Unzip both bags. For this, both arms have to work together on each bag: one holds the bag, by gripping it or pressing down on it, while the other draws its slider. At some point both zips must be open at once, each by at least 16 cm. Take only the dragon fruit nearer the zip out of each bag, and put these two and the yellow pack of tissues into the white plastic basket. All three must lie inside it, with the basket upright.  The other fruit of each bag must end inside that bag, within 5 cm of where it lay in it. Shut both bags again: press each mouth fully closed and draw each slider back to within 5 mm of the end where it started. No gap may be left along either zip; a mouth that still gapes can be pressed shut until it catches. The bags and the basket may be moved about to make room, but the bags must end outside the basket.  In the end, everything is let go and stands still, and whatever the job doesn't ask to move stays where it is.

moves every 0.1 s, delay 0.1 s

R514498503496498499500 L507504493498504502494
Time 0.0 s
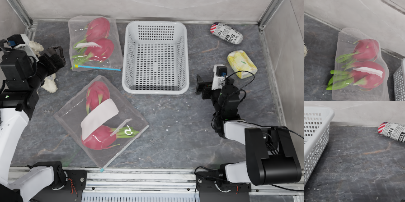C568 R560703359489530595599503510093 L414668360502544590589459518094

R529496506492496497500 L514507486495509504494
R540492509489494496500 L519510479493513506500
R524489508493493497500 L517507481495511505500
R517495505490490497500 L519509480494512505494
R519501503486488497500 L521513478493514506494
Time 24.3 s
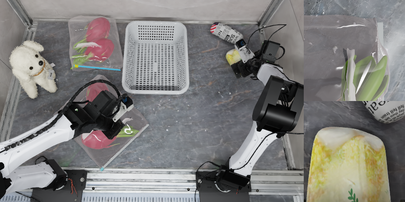C568 R605724387499578562587470540092 L472710307537592515567485427002

R500521499489501516500 L499502499
R500522498488501519500 L499502499
R499523496487502521500 L499502499
R498521496487502519500 L499502499
R496519494489502514500 L499502499
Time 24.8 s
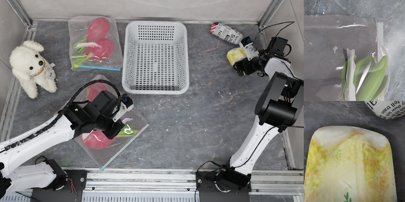C568 R607726388484581556590489542092 L472710307537592515567485427002

R494517492491501509500 L499502499
R494515494493501506495 L499502499
R496514497495501505495 L499502499
R498514498495502504492 L499502499
R498514499496502503492 L499502499
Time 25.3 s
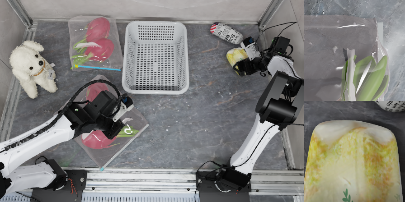C568 R606727387478582552590497543087 L472710307537592515567485427002

R499513498496502503492 L499502499
R499513496496501502492 L499502499
R499513495496501501495 L499502499
R499513494496501501495 L499502499
R498513493495501501506 L499502499
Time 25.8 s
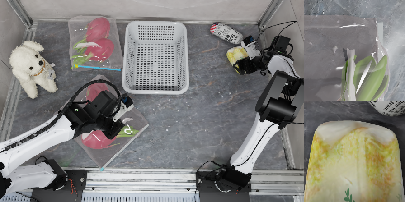C568 R606727389477582553591499542085 L472710308537592515567485427002

R499512493496501501500 L499501499
R499512494496501501500 L499502499
R499512494496501501500 L499502498
R499512494496501501500 L499501499
R499512494496501501500 L499502499
R499512494496501501500 L499502499
R499512494496501500500 L499502499
R499512494496501500500 L499502499
R499512494496501500500 L499502499
R499512494496501501514 L499502499
R499512494496501501509 L499502499
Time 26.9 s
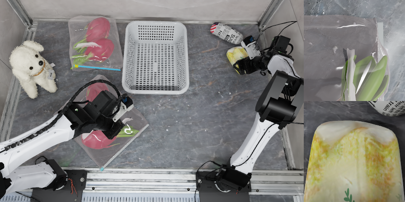C568 R606727389477582553591499542086 L472710308537592515567485427002

R499511494496501500506 L499502499
R500510494496501500500 L499502499
R500510494496501500500 L499502499
R500510494496501500500 L499502498
R499510494496501500500 L499502499
R500510494496501500500 L499502499
R500510494496501500500 L499502499
R500510494496501500500 L499502499
R500510494496501500495 L499502499
R500510494496501500495 L499502499
R499510494496501500492 L499502499
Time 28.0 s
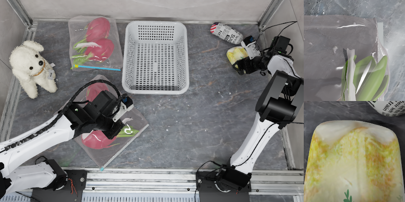C568 R606727389477581553591499542090 L472710308537592515567485427002

R498510493496500500492 L499502498
R498510493496500500495 L499502499
R499510493496500500492 L499502499
R499511493496501500492 L499502499
R499510493496501500495 L499502498
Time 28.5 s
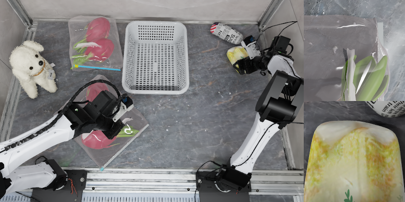C568 R606727389476581553591499542085 L472710308537592515567485427002

R499510493496501500495 L499502498
R499510493496501500506 L499502499
R499510493496501500500 L499502499
R499510493496501500500 L499502499
R499510493496501500500 L499502499
R499510493496501500500 L499502499
R499510493496501500500 L499502499
R499510493496501500500 L499501499
R499510493496501500500 L499502499
R499510493496501500500 L499502499
R499510493496501500500 L499501499
R500507496496501500500 L499501499
R500504500496501500500 L499502499
R500504500496501500500 L499502498
R501504499496501500500 L499502498
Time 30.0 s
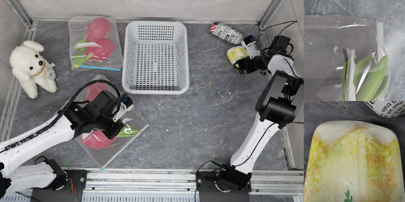C568 R607727390476581553591500541085 L472710308537592516567485427002

R500504497496500499514 L499502499
R500504497497500499509 L499502499
R500504496497500499506 L499502499
R500504497 L499501499
R500504497 L499502499
